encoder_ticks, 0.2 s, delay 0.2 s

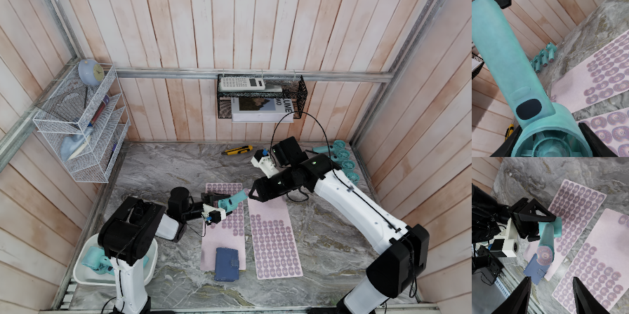R joints 31 96 93 -58 -22 8, 317 -46 231, 18 55 -82, 51 -76 -40, 49. L joints -18 114 38 62 54 57, 350 46 104, 28 -95 -14, -69 -10 -72, 53. Camera -93 48 896, 64 -3 -76, -2 -100 3
2401,3142,3101,1384,1800,2135,49,1844,3340,2484,2748,2665,2702,53

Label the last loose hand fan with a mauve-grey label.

2293,2998,2887,1583,1696,2073,49,1723,3389,2478,2901,2412,2463,12
